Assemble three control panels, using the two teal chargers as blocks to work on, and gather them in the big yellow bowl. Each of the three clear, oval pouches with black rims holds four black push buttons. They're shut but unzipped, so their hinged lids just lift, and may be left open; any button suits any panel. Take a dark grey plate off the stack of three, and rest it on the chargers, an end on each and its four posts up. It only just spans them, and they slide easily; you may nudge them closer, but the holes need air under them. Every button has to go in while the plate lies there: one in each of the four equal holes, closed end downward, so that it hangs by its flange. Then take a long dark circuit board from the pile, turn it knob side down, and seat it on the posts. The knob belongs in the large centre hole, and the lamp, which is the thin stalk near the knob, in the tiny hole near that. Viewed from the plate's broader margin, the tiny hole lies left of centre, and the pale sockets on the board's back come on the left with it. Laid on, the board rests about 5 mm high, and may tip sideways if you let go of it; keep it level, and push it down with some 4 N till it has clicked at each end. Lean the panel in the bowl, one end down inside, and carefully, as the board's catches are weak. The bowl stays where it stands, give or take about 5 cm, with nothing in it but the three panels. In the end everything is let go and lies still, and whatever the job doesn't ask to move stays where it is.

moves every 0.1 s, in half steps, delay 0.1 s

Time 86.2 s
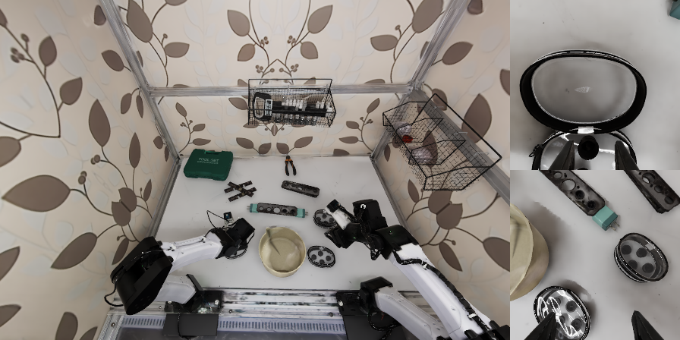C548 R559688343465580549580499559061 L467714344497588548597492521032

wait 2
L498508496495502504500
L495514494494502505500
L494516491494502505500
L494516491494502505500
L493516490492502507500
L491520488491502508500
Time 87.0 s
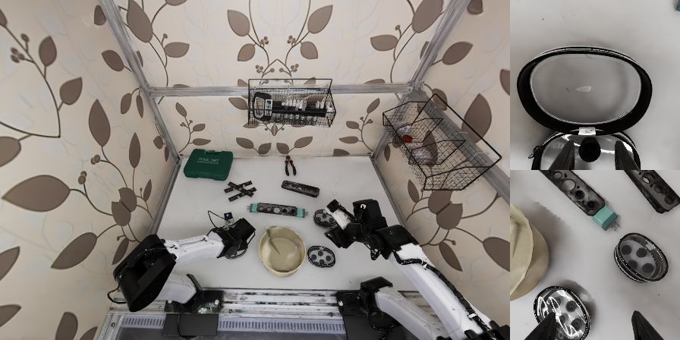C548 R559688343465580549580499559061 L466716344495589546598494521032

L491520486491502508500
L492518487492502507500
L494512488495502504500
L494508491
L496506492
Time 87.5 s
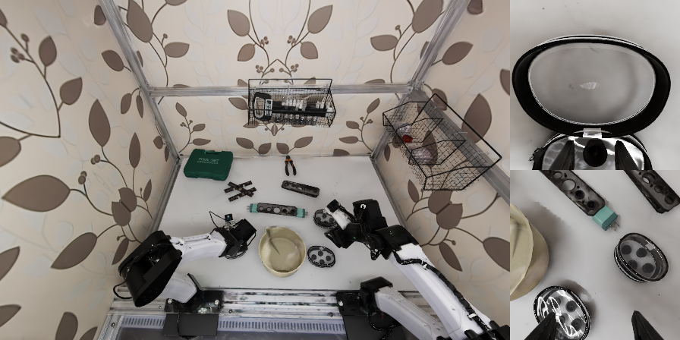C548 R559688343465580549580499559061 L466718343493590543598498521032

L496506492
L496506492
L496506492
L496506492
L496506492
L496506492
L496506492
L498506493
L499504494
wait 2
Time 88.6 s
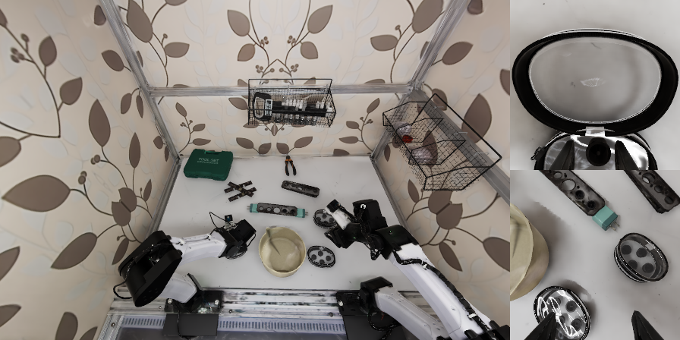C548 R559688343465580549580499559061 L465719342492590542598499521032

hold
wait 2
L500500500500500500495
L500500500500500500495
L500500500500500500494
L500500500500500500494
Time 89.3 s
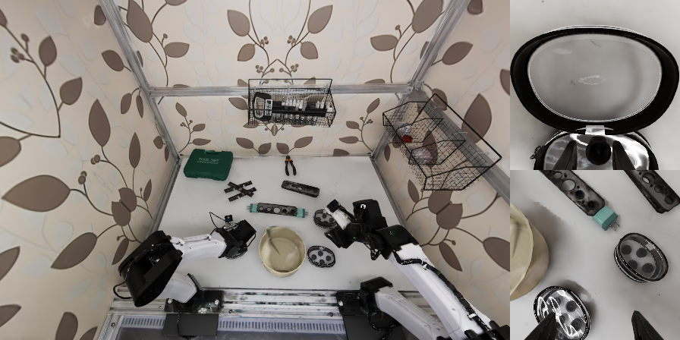C548 R559688343465580549580499559061 L465719342492590542598499520027

L500500500500498500494
L500500500500498500494
L500500500500500500494
L499500502500500500494
L499500502500500500494
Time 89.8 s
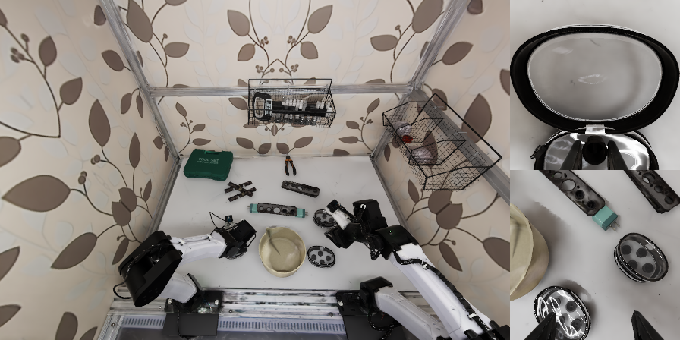C548 R559688343465580549580499559061 L465719342492590542598499520020

L499500502500498500495
L499500502500498500507
L499472502506500495500
L499444502511502488500
L509406512511514488500
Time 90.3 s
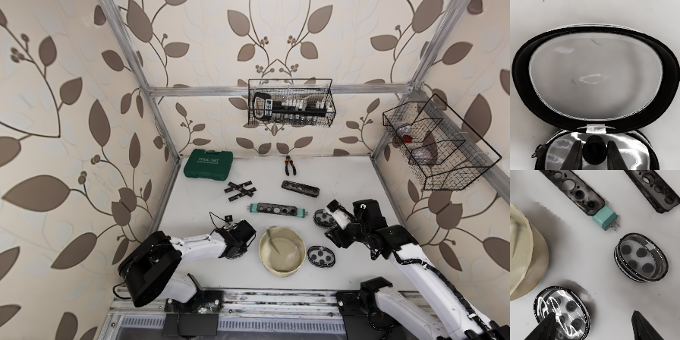C548 R559688343465580549580499559061 L465718342493590543598498520019

L521382523509528492500
L533400537506542499500
L538426543503552502500
L539462538501558506500
L543476539501560506500
